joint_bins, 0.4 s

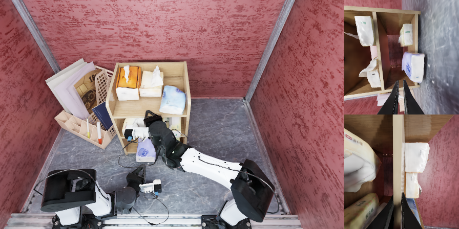R joints 53 86 59 20 31 -86, 350 14 318, 93 37 -9, 8 3 100, 14. L joints -76 103 14 75 -60 76, 212 51 101, 95 -26 -14, -14 2 -99, 10. Camera -139 -87 905, 64 1 -77, 1 -100 0

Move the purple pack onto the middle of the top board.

128 128 128 128 128 128 21 138 126 126 112 139 120 163
